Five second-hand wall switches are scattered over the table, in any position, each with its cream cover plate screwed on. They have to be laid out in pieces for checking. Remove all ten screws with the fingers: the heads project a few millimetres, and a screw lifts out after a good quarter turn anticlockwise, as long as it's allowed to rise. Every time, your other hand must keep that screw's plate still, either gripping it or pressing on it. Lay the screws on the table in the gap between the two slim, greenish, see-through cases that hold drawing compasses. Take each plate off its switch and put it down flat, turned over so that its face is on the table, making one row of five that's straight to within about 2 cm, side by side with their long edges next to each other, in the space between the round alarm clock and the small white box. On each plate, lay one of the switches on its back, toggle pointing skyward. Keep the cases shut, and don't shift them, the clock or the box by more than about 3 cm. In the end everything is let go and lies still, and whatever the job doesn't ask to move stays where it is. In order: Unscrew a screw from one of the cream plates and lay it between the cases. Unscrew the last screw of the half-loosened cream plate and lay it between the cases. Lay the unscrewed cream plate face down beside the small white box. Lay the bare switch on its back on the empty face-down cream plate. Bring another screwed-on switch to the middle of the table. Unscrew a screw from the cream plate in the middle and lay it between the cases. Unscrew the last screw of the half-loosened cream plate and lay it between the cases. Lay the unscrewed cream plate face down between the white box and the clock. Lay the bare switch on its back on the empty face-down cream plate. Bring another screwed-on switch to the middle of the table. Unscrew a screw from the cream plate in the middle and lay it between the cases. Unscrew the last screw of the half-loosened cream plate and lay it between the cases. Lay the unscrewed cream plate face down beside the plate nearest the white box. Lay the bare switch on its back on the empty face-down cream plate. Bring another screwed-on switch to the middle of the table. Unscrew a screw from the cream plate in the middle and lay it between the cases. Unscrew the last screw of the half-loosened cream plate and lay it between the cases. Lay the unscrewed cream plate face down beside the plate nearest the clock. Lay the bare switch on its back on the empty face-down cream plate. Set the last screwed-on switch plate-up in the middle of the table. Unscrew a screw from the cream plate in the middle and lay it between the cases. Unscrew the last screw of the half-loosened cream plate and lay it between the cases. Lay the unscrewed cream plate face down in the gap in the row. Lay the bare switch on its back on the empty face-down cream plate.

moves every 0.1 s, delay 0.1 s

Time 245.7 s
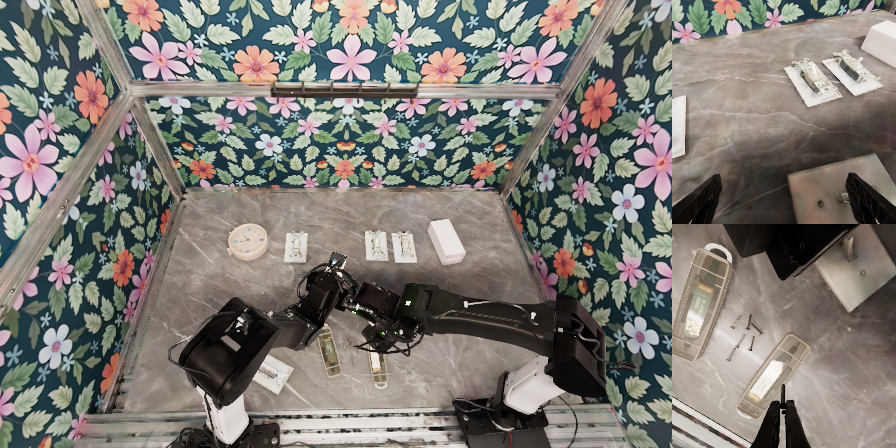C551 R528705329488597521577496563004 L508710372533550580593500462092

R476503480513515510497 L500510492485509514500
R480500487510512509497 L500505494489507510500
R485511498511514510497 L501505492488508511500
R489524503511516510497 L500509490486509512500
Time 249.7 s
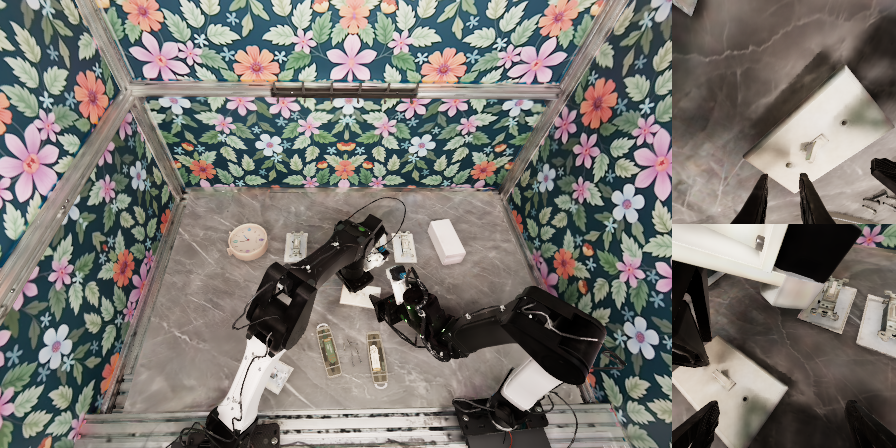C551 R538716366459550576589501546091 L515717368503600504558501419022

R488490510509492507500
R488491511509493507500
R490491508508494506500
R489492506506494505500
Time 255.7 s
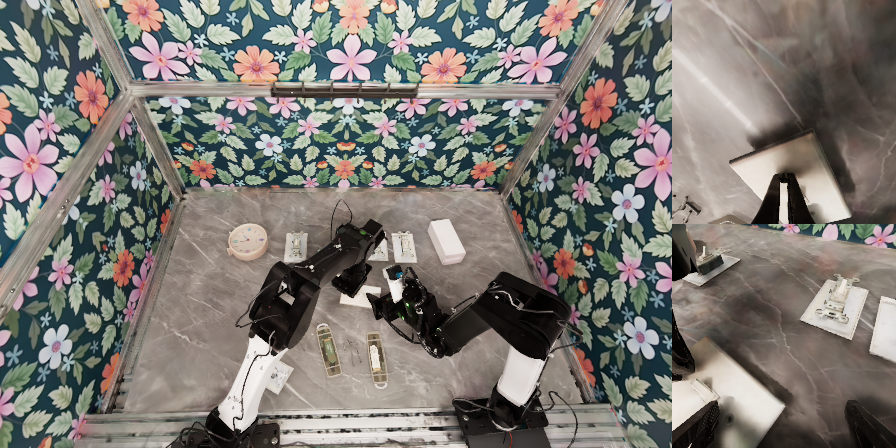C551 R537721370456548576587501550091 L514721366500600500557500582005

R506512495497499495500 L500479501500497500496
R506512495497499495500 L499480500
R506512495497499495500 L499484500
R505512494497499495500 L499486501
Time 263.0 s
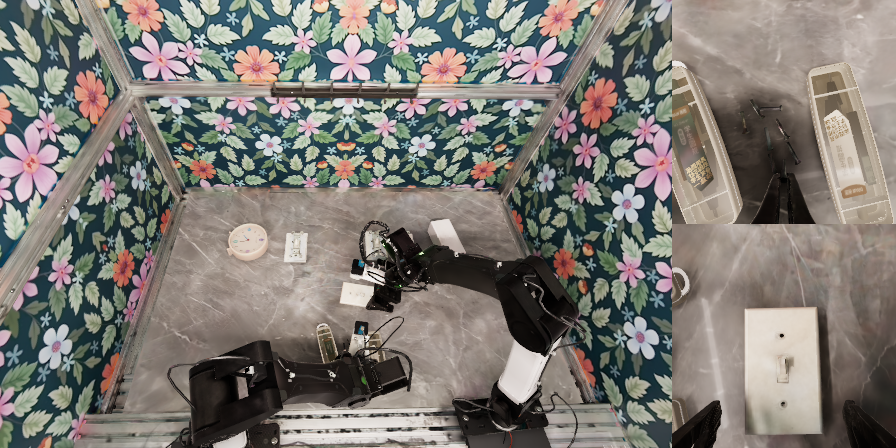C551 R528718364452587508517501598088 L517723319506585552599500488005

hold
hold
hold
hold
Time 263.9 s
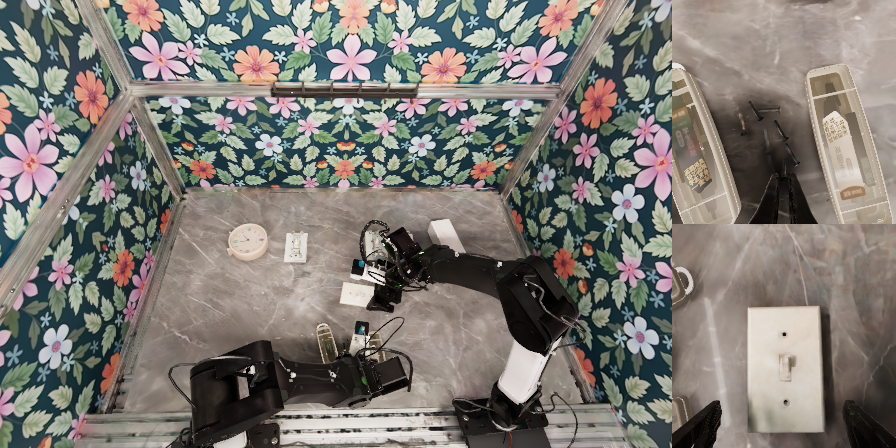C551 R528718364452588507517502598088 L518723319506585552599500488013

R496522505501499500500 L501497500
R497519504 L501488500
R499517501502498501500 L501480500500499498500
R501511499 L501471503503498490500
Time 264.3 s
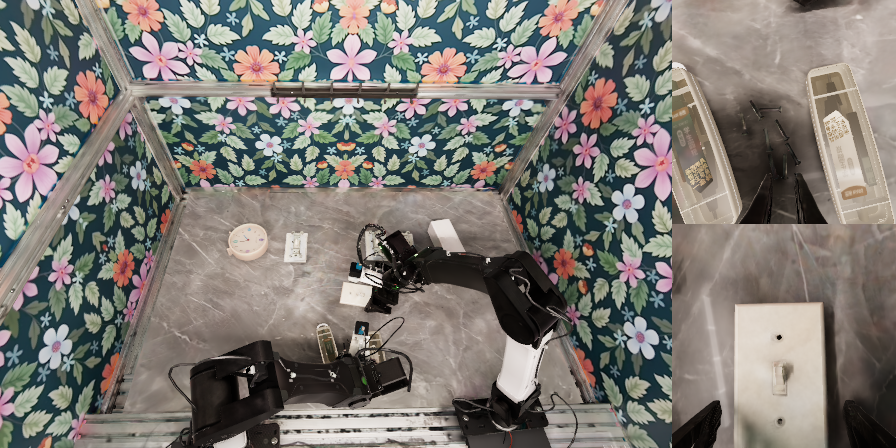C551 R527724365452588506516502599088 L517723319505585552599502488015

R503509497 L501462507505496482500
R503507497 L497460511507495476500
R503506497 L494464514508494475500
R503506497 L494468518508493474540
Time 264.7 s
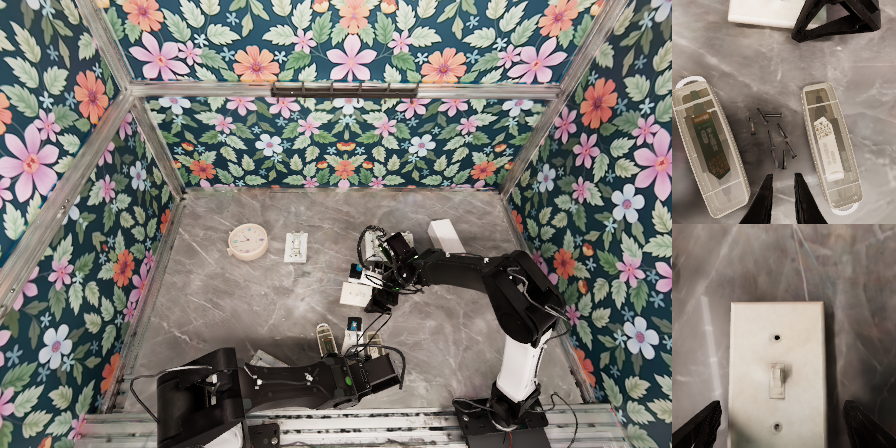C551 R527724365452587507516501599088 L516714320516581556599488489015

R502506496 L496468519508494472540
R502505497 L498467520508494471540
R501502499 L499465519508496470537
R500500500500500500486 L501464519508497470527
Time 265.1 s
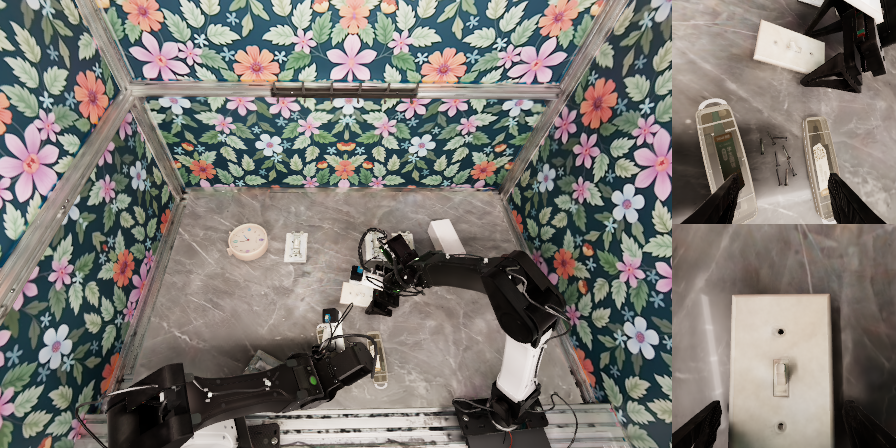C551 R528726364452587507515501599088 L510706326530569565593463496083

R500501500500500500486 L501464518508498470509
R500501499500500500460 L502464518509499470500
R500501499499500500460 L502463517509499470500
R500492500499500500460 L502461517510500469500
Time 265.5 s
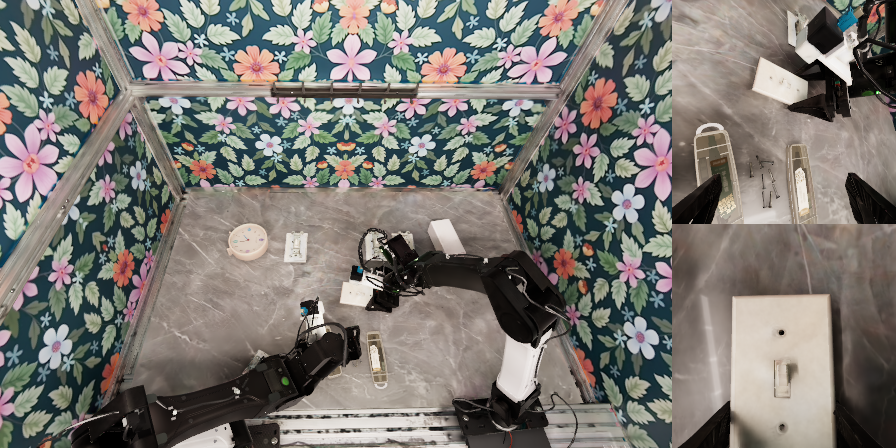C551 R527726364451587507515501599066 L506700331539557572583445498091

R500483500499500500460 L502458518510500468500
R498473500496502502460 L501457518511500468500
R496464501494504506490 L501456517511500467500
R493456500490506511490 L501454516512500467500
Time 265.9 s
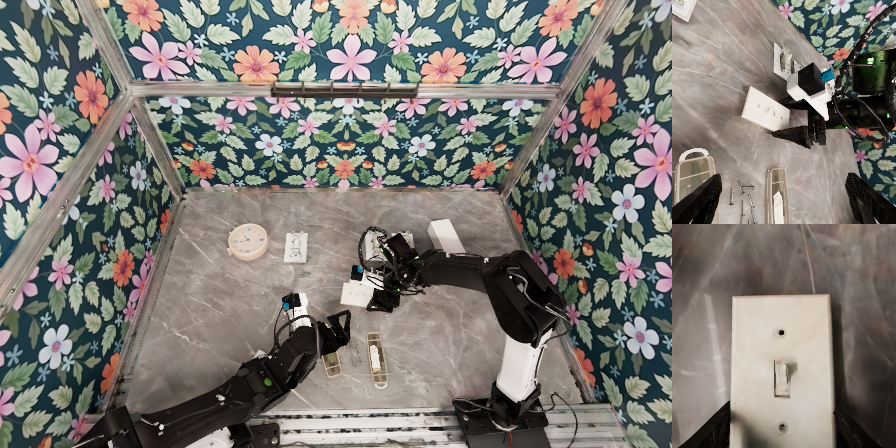C551 R528724364452587503516505599066 L502693338547539579566425498091

R490453498486509515490 L500452515512500467500
R487453494483510517490 L500449516513500466500
R485454491482510518490 L500449516514500466500
R484454489481510518490 L499451517514500467500
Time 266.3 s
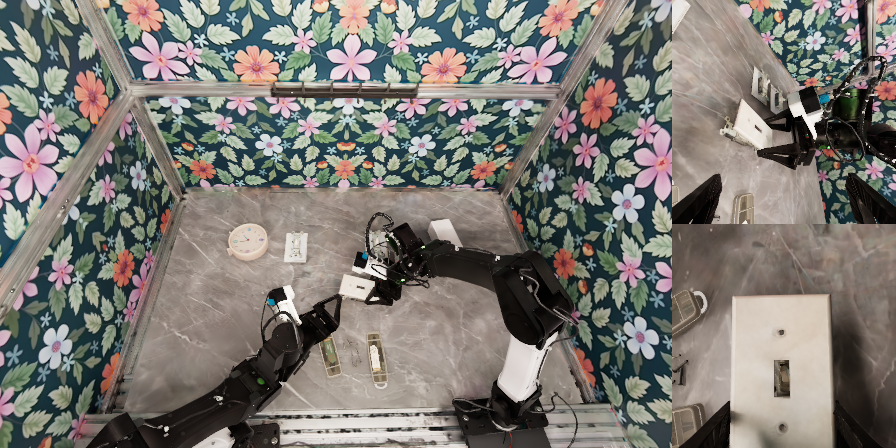C551 R526716364442581497522519596066 L499686343549523584548412496091

R483452489481511519490 L499450517515501467500
R483451490481511519490 L500447518516500466500
R482450491481511520490 L502446518517500466500
R482452491481511520490 L505450515516501470500
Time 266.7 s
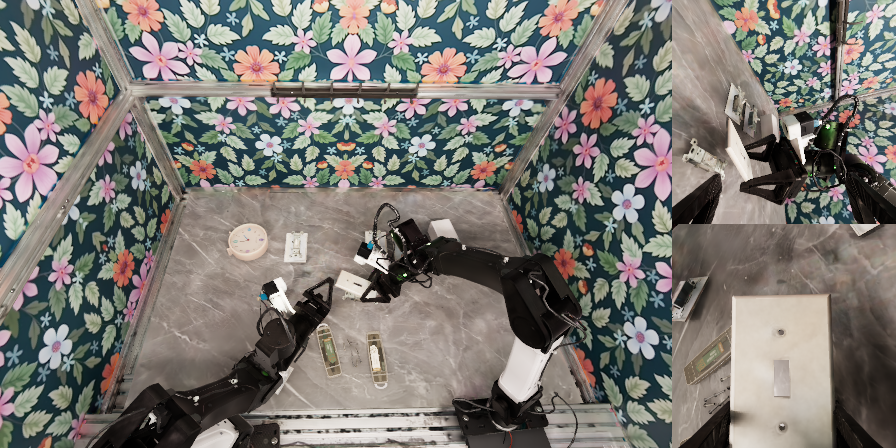C551 R522707360430570489527540587066 L498682350547506588527404493091

R483454490481511520490 L506451513516501473500
R484455489481511520490 L505451508515502479500
R484454490481511520490 L502456503514502484500
R483452491482510521490 L500462499511502488500
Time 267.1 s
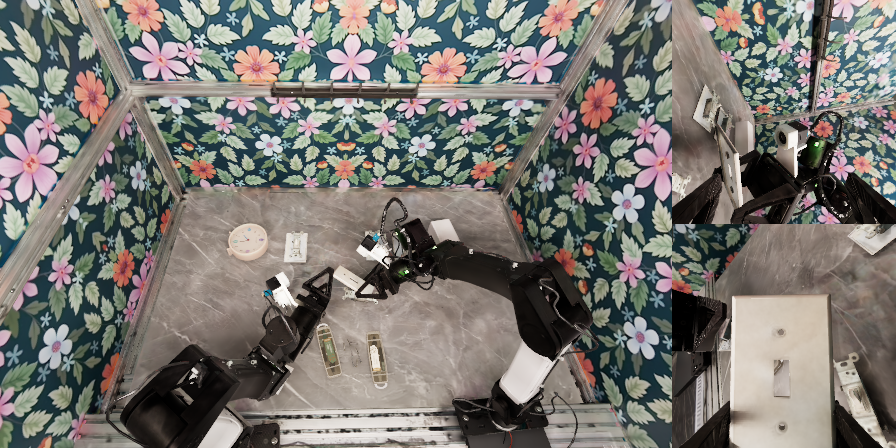C551 R519699357418556486529561573066 L500677355546493588510401487091

R482451493483510521490 L500471499509502491500
R482450493483510521490 L500476499507502493500
R481449493484510521490 L501478499507502494500
R480448492484510521490 L501481500506502496500
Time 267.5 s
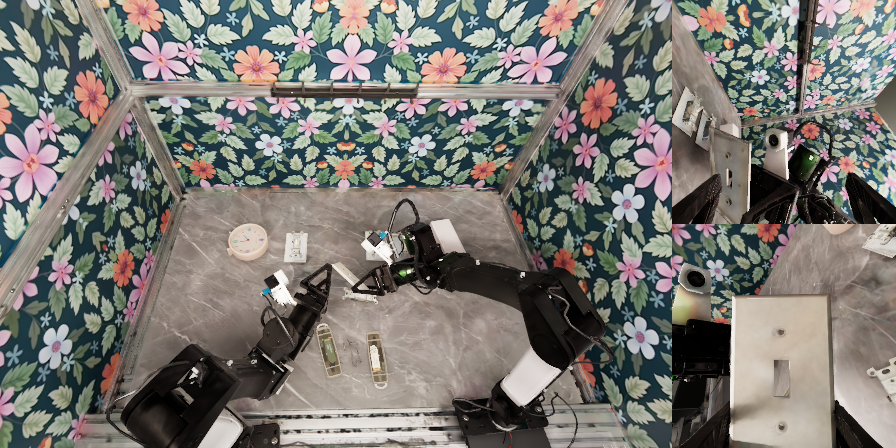C551 R515692354409539487526579555066 L499673355545486588504402483091

R482448494486509521490 L501486499504502497500
R485453497491507518490 L501493499
R488455499493507516490 L502497498
R489457498495506515490 L502498498
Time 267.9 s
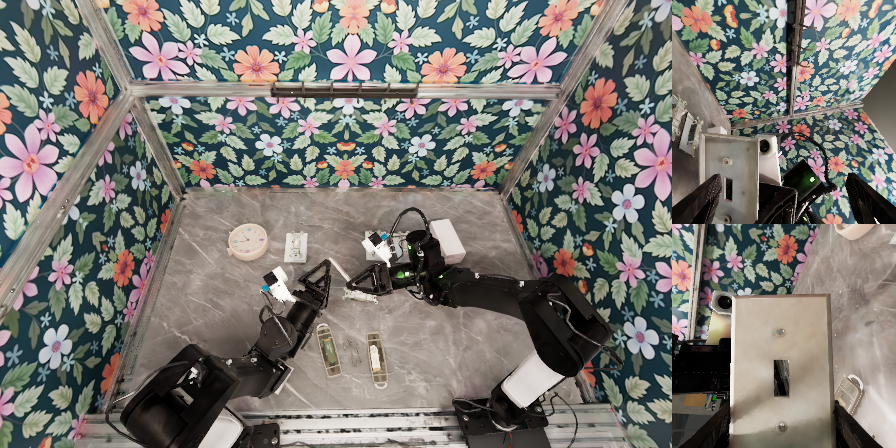C551 R511685351404524490519591538066 L499669355545481587501402479091

R491460497496506514490
R492463499498506512490
R494466501499506510490 L500502500
R494467502498507511490 L501503500
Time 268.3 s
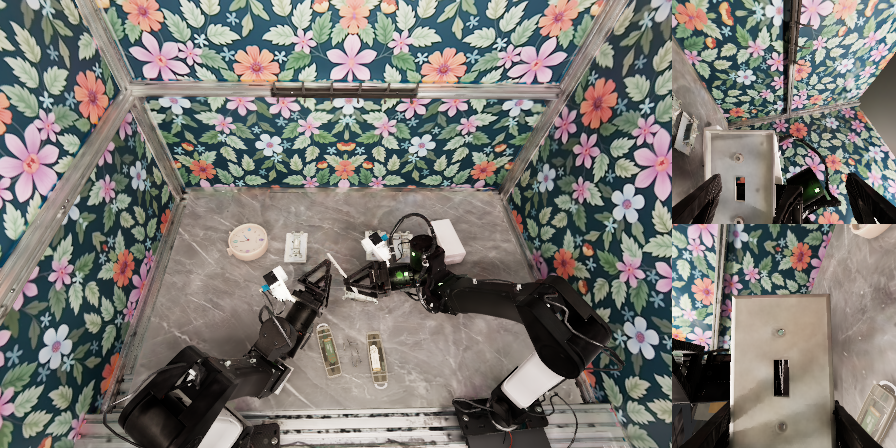C551 R509679350401515492512595528066 L499668354546480587500403478091

R495469501496508512490 L500503500
R495470500495509514490 L500503500
R495471501496509513490 L500503500
R496473504499507511490 L500503500
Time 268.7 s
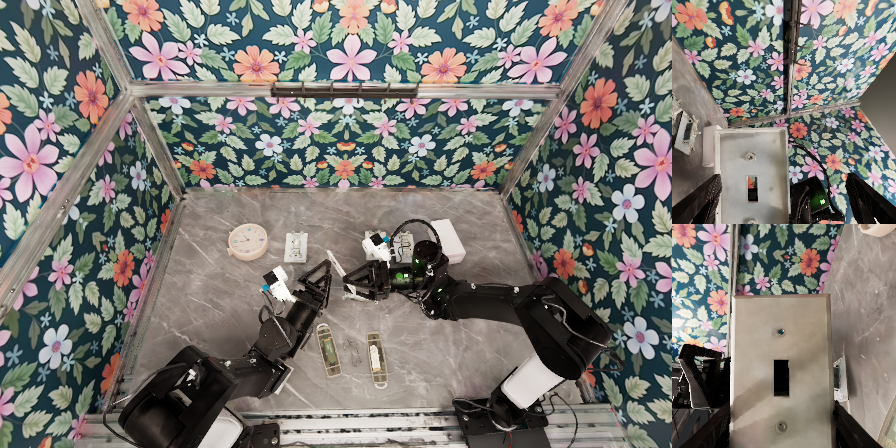C551 R508676348400507495506598519066 L499668354546480587500402478091

R497477506502506508490 L500502500
R498481506503505506490
R498485505503504504490
R498486504503504504490
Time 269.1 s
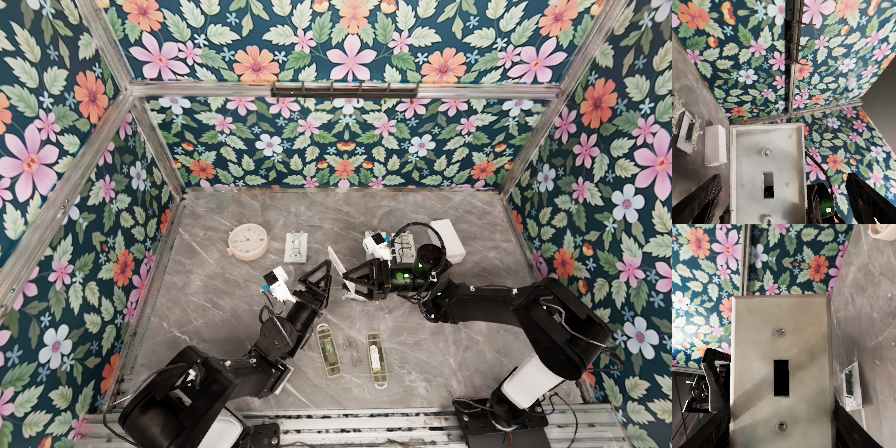C551 R507674349400504498503598518066 L500669355546481587501402479091

R498487503503503504490
R499489501503502503490
R500492501502501502490
R500494500
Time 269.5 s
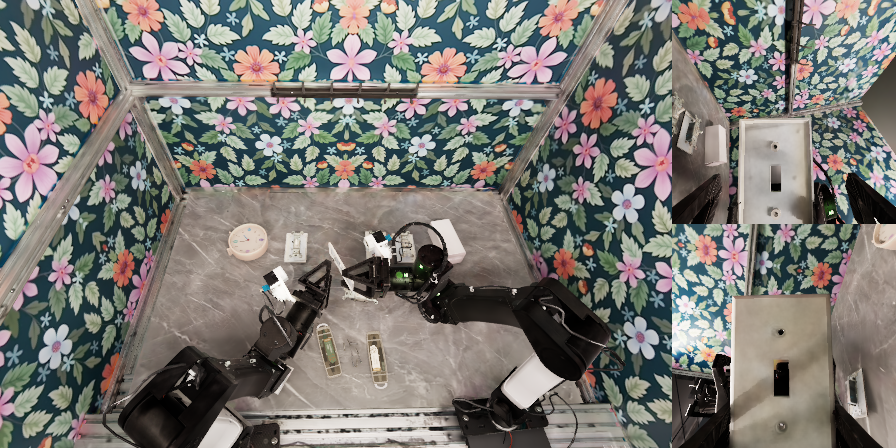C551 R507672350400501501502598520066 L500669355546481587501402479091

R500495499
R500495499
R500497499
hold
